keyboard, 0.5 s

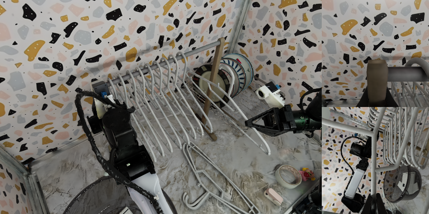R 250 477 343, -100 1 -6, -1 94 35, 6. L -172 454 409, -50 1 86, 86 1 50, 17. Camera 870, 1 77 64, 100 -1 0

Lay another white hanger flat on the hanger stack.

R> d41 f75 s53 i16 l26 x6 L> x17
